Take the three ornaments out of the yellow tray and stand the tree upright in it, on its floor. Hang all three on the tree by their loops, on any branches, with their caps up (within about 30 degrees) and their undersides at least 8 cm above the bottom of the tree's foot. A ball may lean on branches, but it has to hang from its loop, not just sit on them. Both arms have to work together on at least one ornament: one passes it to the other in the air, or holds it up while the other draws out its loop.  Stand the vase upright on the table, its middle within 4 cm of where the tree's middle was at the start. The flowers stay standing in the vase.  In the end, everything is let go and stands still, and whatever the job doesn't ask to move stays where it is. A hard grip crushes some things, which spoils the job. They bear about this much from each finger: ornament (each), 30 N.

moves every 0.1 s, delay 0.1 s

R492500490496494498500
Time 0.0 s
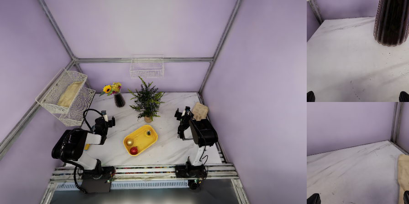C550 R563694394519515597598506480092 L403702380480538590598514516092

R484501480491489495500
R475500469488484493500
R469498467488482492500
R472504474489485493500
R471512472487486493500
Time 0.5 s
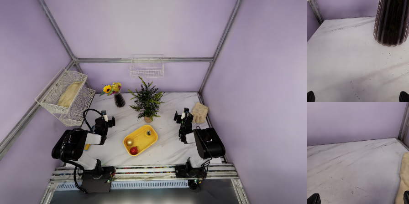C550 R556691384506522597600499494092 L403702380480538590598514516092

R471516469486487493500
R469514465487487493500
R469510465488487493495
R470512464488488492495
R471515462487488491500
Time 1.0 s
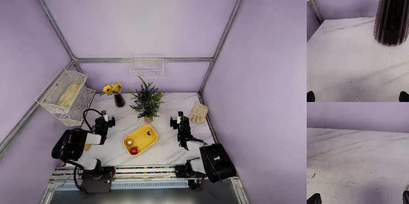C550 R543692373491532594599493512088 L403702380480538590598514516092

R472516461487489490500
R475516461487490490500
R476515462488490490500
R477513463488490490492
R476510465488490490492
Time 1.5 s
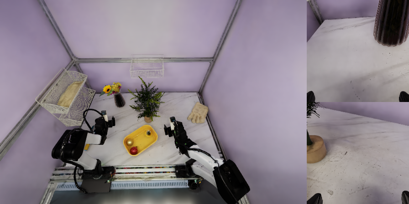C550 R529694358476544587593487533084 L403702380480538590598514516092

R479505470489491491500
R476498474489491493500
R474495474489490494500
R479495479490492496500
R478497479488492496495
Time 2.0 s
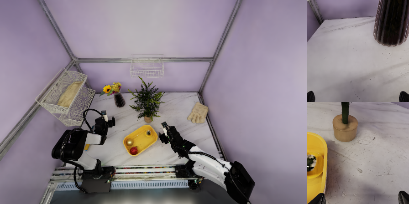C550 R517694346465557574584484552081 L403702380480538590598514516092

R475500478485491495495
R478499482488492496500
R475498482486491497500
R473499480484490497500
R466498479482488496500
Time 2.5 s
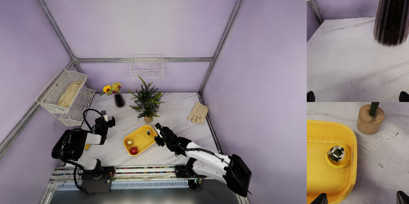C550 R507695340461570560576487564076 L403702380480538590598514516092

R467497479483489496500
R474498481485491496500
R486499485489495497500
R489499487491496497500
R490498489492497497500
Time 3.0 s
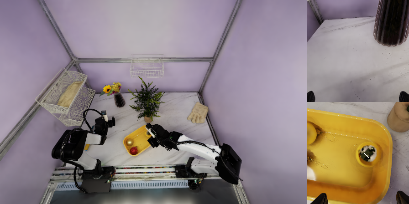C550 R498694335459580543568495573076 L403702380480538590598514516092

R487497490492496497500
R488496491493497497500
R490496492494497498500
R491496492495497498500
R491496492495498498500
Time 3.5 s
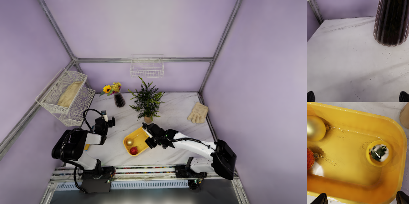C550 R494694333461585536564497577076 L403702380480538590598514516092

R491496492495497498500
R493496494496498498500
R496497495497499499500
R498497496
R498497496
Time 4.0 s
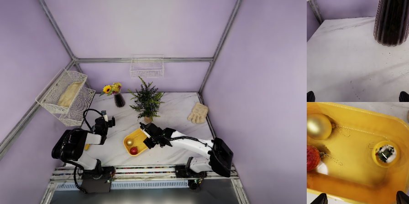C550 R492694332462586533562498578076 L403702380480538590598514516092

R498496497
R498496497
R498496498
R499498499
hold
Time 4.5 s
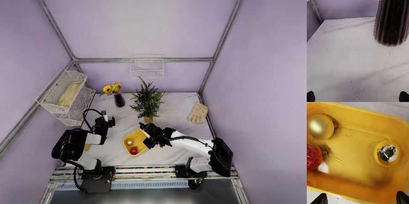C550 R491693331462587532562499578076 L403702380480538590598514516092

hold
hold
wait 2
R485501501498497498500
R470503502495493496500
R458505502493490495500
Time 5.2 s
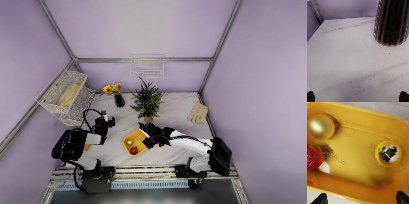C550 R487693331463588529561500579076 L403702380480538590598514516092

R458507500492490495489
R462507498492490494489
R466507497492490494494
R476506496493492495500
R484509495494494495500
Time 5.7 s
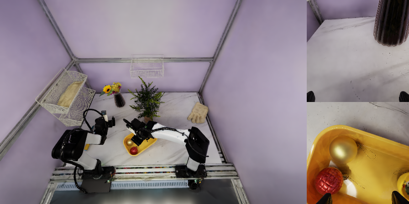C550 R470695333464592518553504584066 L403702380480538590598514516092

R488510495494495495500
R488510496495495495500
R490510497495495496500
R493509496496496496500
R495508496497496497500
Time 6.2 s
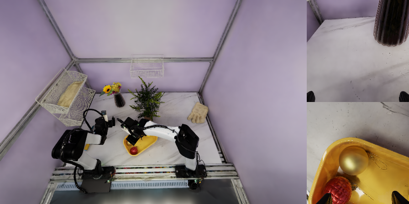C550 R463697333467594511550508586066 L403702380480538590598514516092

R495507497497497497500
R495507497497497497500
R495508498497497497500
R496508497498497497500
R499507497498497497500
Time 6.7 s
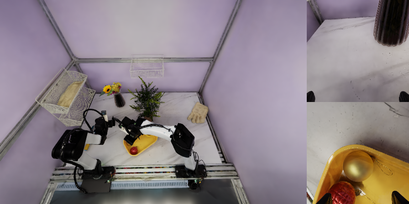C550 R459698333468595508549510587066 L403702380480538590598514516092

R501506497499497498500
R503505497499498498500
R503505498499498498500
R503505498499498498500
R503505498499498498500
R503504498
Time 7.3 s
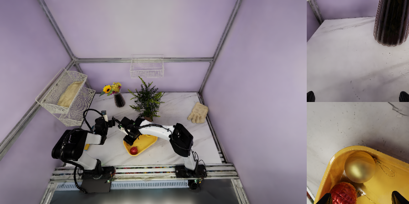C550 R459699332469595506548510587066 L403702380480538590598514516092

R502504499
R502503499
R501502500
hold
hold
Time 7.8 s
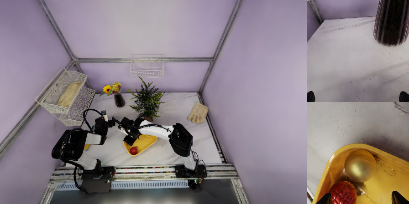C550 R459700332470595505547510588066 L403702380480538590598514516092

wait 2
R499505500499500500495
R499509500499499499495
R498515500498499498500
R496518501498499497500
R495520501498499497500
R493520502498500498500
